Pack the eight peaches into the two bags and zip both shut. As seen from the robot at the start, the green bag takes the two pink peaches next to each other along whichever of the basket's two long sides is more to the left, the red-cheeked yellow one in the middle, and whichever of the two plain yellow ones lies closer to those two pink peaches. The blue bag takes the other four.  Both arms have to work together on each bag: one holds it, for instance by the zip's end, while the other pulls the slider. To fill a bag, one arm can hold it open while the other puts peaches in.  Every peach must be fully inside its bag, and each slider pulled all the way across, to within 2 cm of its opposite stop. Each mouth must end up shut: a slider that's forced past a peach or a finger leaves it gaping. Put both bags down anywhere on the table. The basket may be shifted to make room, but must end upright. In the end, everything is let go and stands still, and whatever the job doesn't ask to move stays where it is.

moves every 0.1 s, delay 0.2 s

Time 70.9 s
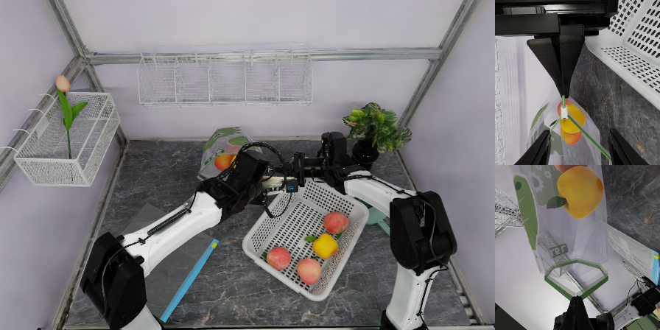C550 R518669386404522515507577437002 L511665375533561572503575434052

L498492501503498497500
L498493500503498498500
L498493499502498498500
L498493499502499498500
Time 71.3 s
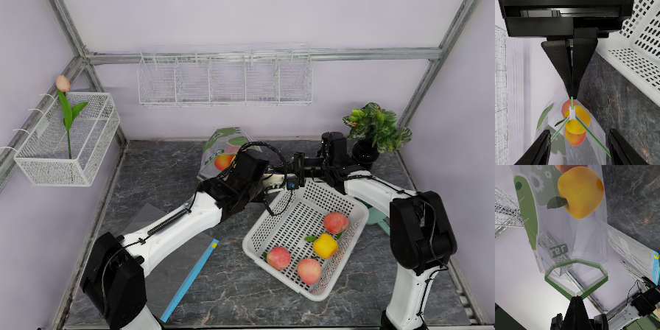C550 R518669386404522515507577437002 L512663376533559573506577436052

L499491499502499498500
L500492498
L500495499
L501498499
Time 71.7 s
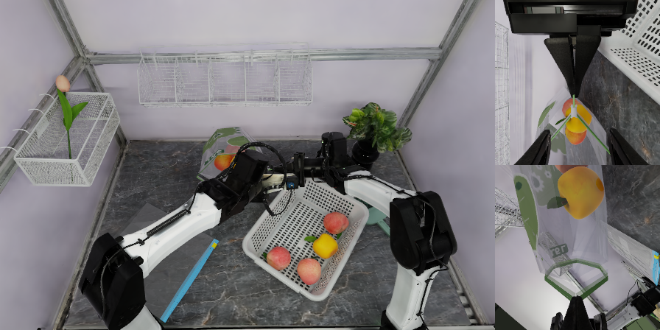C550 R518669386404522515507577437002 L511663376533558575507577437052

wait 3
L501503503
L502505506
L504509513
L507513520
L508517523
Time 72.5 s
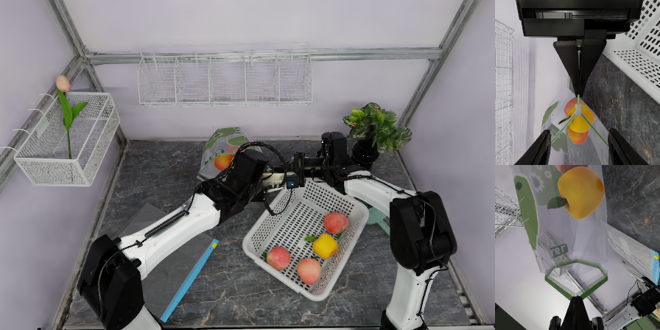C550 R518668386404522515507577437002 L511661376533556576508578438052

L509516523
L506509520
L505503519
L505501515
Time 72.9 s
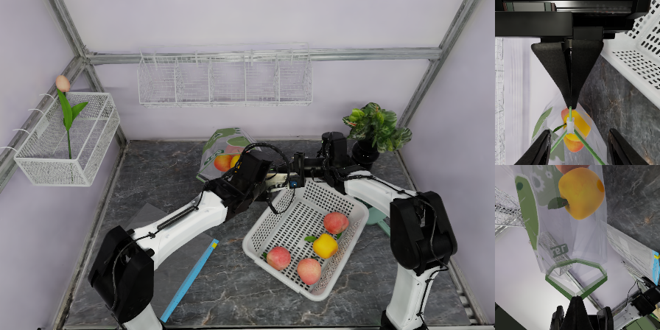C550 R518668386404522515507577437002 L514667379532558575508577437052

L504502513
L503503511
L502503510
L502503510500502500460
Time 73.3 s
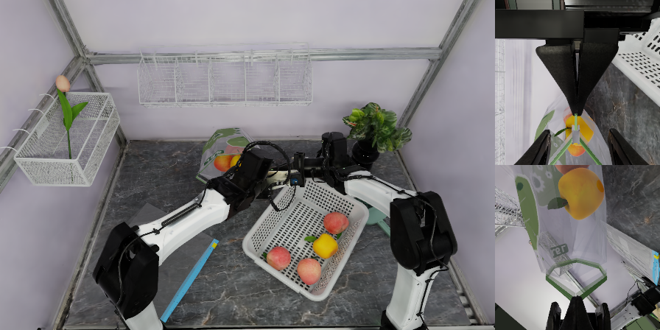C550 R518668386404522515507577437002 L514667381533557576509578438052

L502503509500502500460
L502503509500502500466
L501504507500501501487
L500504504499500501494
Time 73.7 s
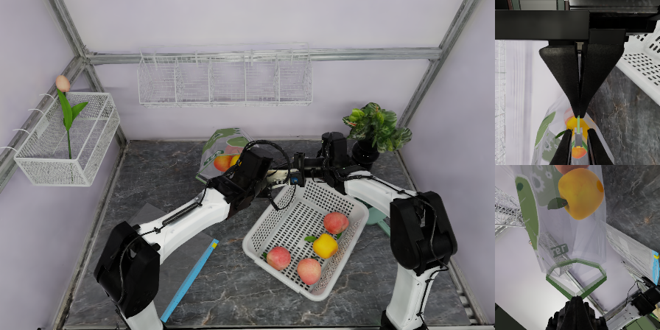C550 R518669386404522516507577437002 L515666382534556576509578438010

R498500499 L498503503499500501494
R497500498 L497503503499499501494
R497499497 L497503502
R497499497 L497503501
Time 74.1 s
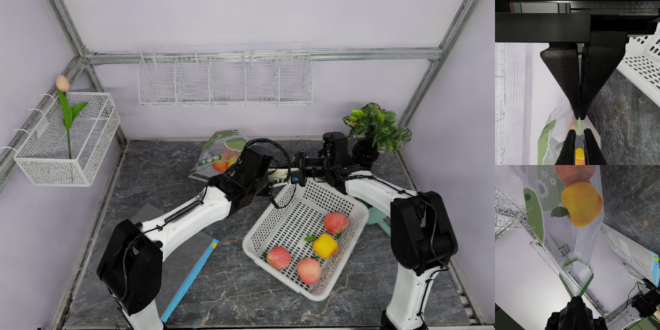C550 R519669387404522517507577437002 L516667383535556575508578438006

R497499497 L498503501
R497499497 L498503500
R497499497 L498503500
R497499497 L498503500
R497499497 L498503501
R497499497 L498503501
R497499497 L491503500
R497499497 L485503499
R498499497 L470503497
R498499497 L454503495
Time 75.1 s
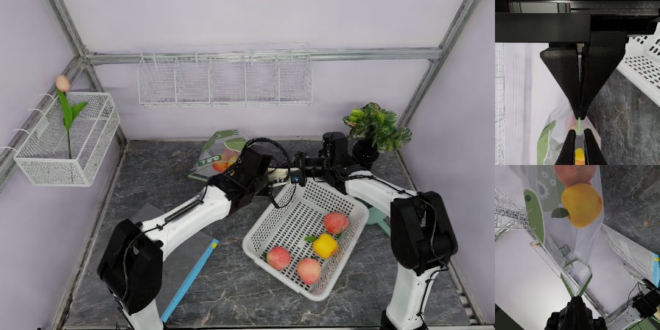C550 R519669387404522517507577437002 L516667384535557574507578437007

R499498498 L442502494
R504498501 L433501495500497503494
R508498503 L431500496501497503494
R508498503 L432499496502497503494
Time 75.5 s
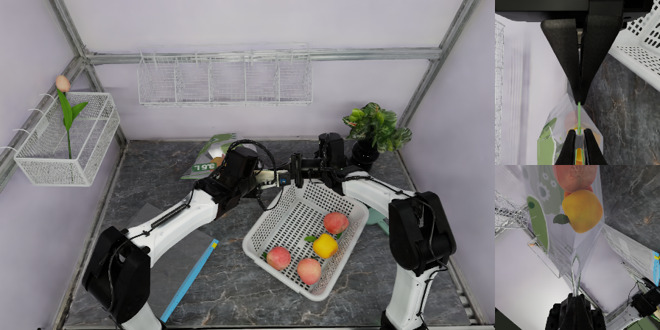C550 R517669386404523516508577436002 L507667382539557573508577436007

R508498503 L433499495502496503494
R508498503 L435498495502496503494
R508498503 L436497494502496503494
R508498503 L437497494502496503494
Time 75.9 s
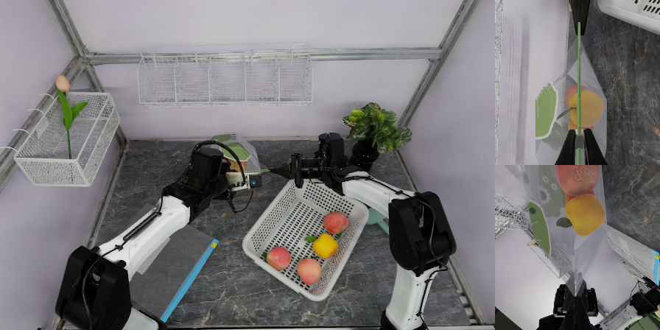C550 R516669386404523516508576436002 L489668380539557572508576436007

R508498503 L437496493502496503494
R508498503 L438495493503496503494
R508498503 L447495493503496502494
R508498503 L456495493503496502494
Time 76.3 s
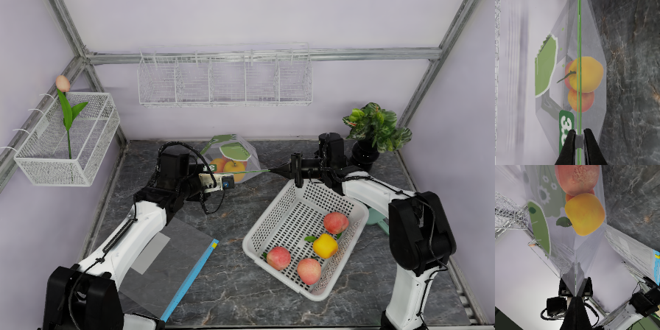C550 R516669386404523516507576435002 L472668379539558572507576435006

R508498503 L467494495503496502494
R507499503 L474494495503496502494
R505499502 L481494496503496502494
R503499501 L485495496503496501494
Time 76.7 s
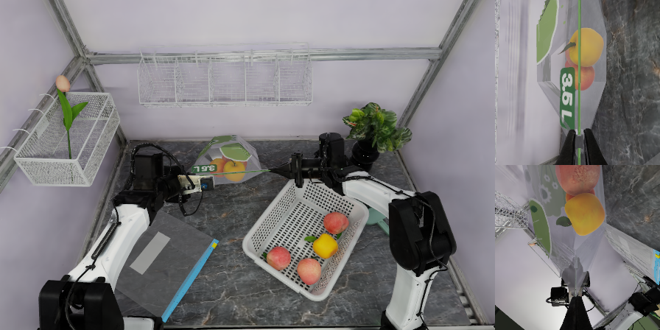C550 R517669386404522516507576436002 L460668378538558572507576435006

L489495496502497501494
L491496496502497501494
L493496496502497501494
L495496496502497501494
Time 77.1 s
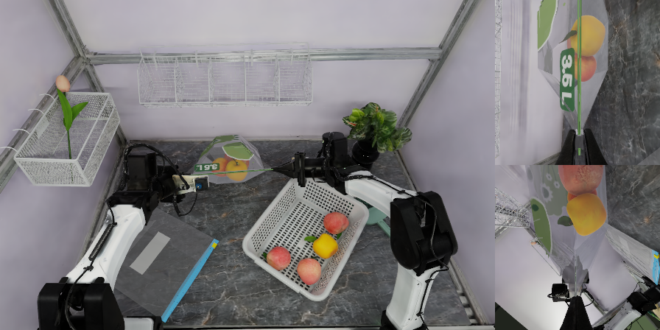C550 R519668386404522515507577437002 L457668378538557573507577436006

L495496496501496501494
L495496496501497501494
L495496496501497500494
L496498497501497500494
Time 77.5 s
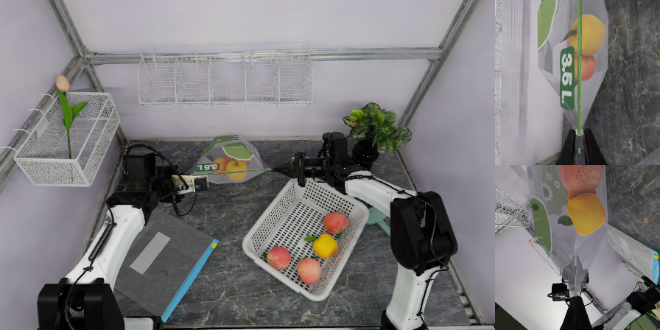C550 R519668386403521515507577437002 L456668378537557573507577436006

R500502502 L496499498
R501502503 L497499500
R501502503 L497499502
R501502503 L498499502
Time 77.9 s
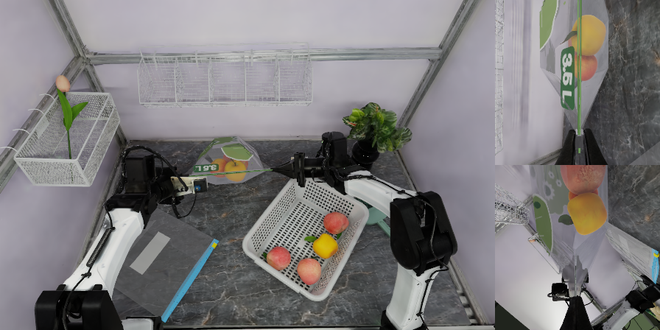C550 R518668385403521514508578438002 L456667376536557574507577437006

R501502503 L498499502
R501502503 L498499502
R501502503 L498499502
R501502503 L498499502
R501502503 L498499502
R501502503 L498499502
R501502503 L498499502
R501502503 L498499502
R501502503 L498499502
R501502503 L499499502
R501502502 L499499502
R500502501 L499499501
R500502501 L499499501
R500502501499501499514
R501502501499501499508
R501502500499500500505
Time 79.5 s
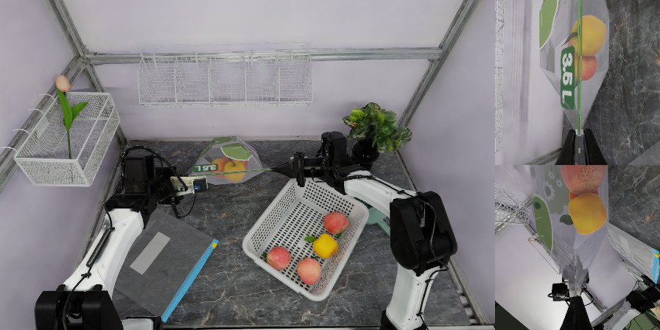C550 R518668386403521515508578438003 L455667377536557574508577437006

L513500497500507499494
R499499498 L522501494499511498494
R499499498 L520501494499511498494
R499499498 L519501494499511498494
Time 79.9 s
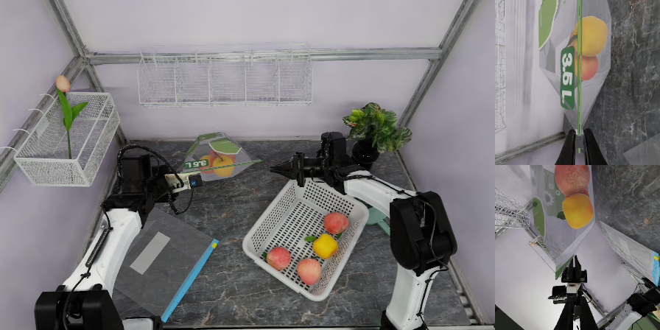C550 R518669386404522516507577437009 L449667379526557578513578439006

R499499498500499501518 L517501494499510498494
R500499498500499500518 L513501495499507498494
R510497497501499500527 L508509499501505499494
R520496496501500500518 L504517503503503500494
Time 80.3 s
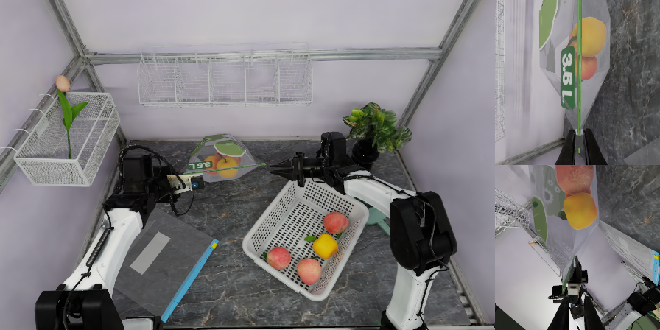C550 R518668386404522515508577437021 L452667378531557577510578438006

R532494492504499498521 L501538510508501501494
R540491487507499497512 L498555515512500502494
R530493477518495491509 L496563520516500503494
R518497470528491485500 L495555526521499503494
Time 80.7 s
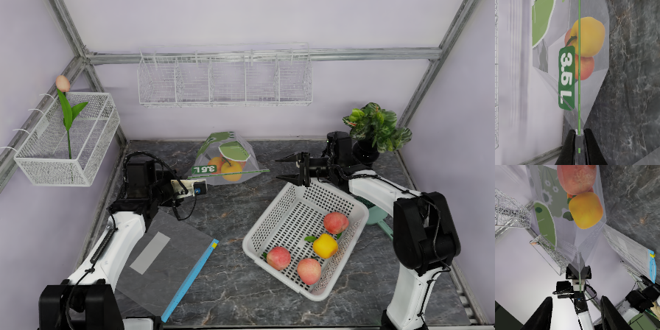C550 R524668386404522516508577437052 L454675378534555576508579439006

R507505466535486480505 L494536529524499503494
R503511465538484476500 L493527526523498503494
R501513466539480474505 L494513520520498502494
R501510466541478473500 L494504515517497502494
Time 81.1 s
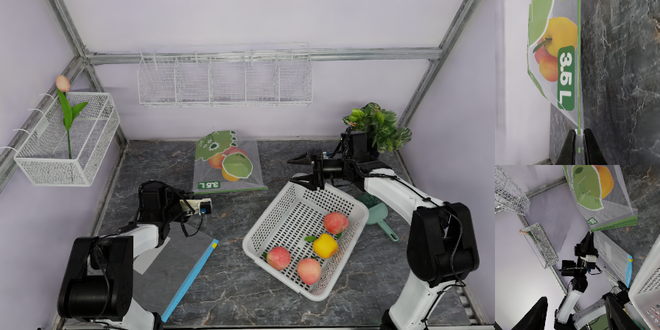C550 R531666380406529516521589460059 L454699383535549580505584446006

R502507467542474473505 L494494509513497501494
R504507465542471473500 L494489506510497501494
R505507466540467474505 L495490503507497501535
R506508465539464474500 L495495501504497501535
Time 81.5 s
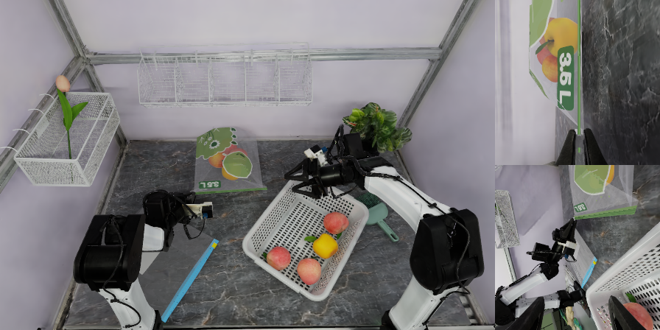C550 R530669371412546510546589501065 L454704387534540585504590456006

R507508464537461475505 L495499499502497500524
R507509462535458475500 L495501498
R508509461533454476505 L493497493
R509509462531451477500 L491492489
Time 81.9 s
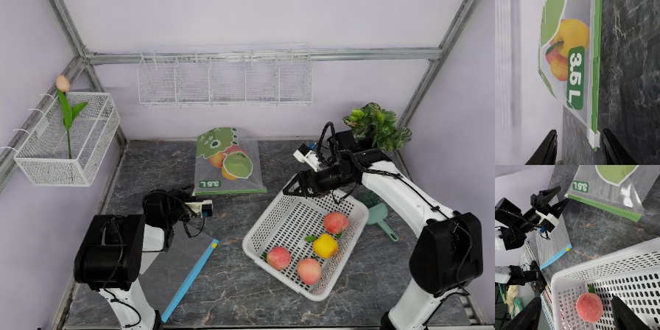C550 R530670363422562503555567549071 L454701387534536587504592460040

R510511462528447478505 L490480475
R511515462525445479500 L490468464
R512519461520442480505 L496466445500499500495
R513520460517440481500 L504473433498499500495
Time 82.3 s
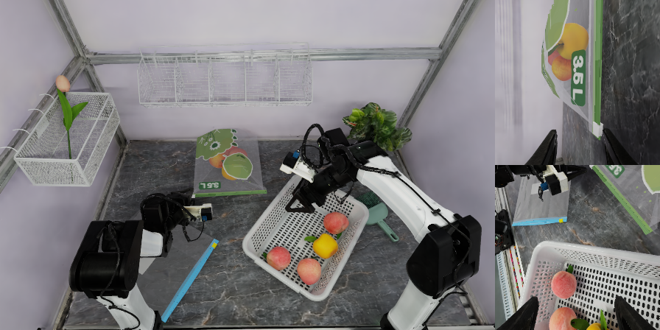C550 R530669355435576495532534588077 L454699382534535587504592461040

R512523462513445483500 L512484424495500500493
R511528463509450485500 L513491424493499500495
R509535468504466489500 L512501431486497498494
R507541474499479491500 L508511437479495495500
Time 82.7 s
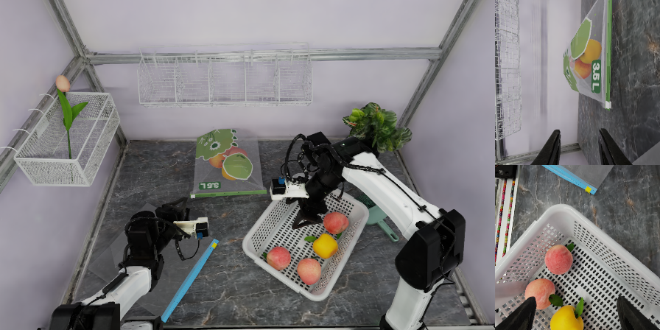C550 R530674347454587483484511598081 L455683362534527590503595470033

R507538480496489493500 L503526448464491489500
R504526487498494495500 L499533455452488484500
R503515491499496497500 L496531463448483484500
R504510491498497496500 L495528465449480485500
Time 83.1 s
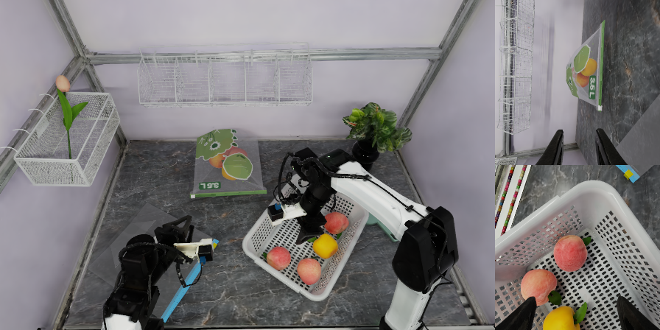C550 R531684341464590476464511593081 L461677344537532587509592462028

R505506490497498496500 L495530466452478489500
R505504489496498496500 L493528466455475493500
R506504488496498496500 L492522466461473498500
R506504488496498496500 L491516468466472501500
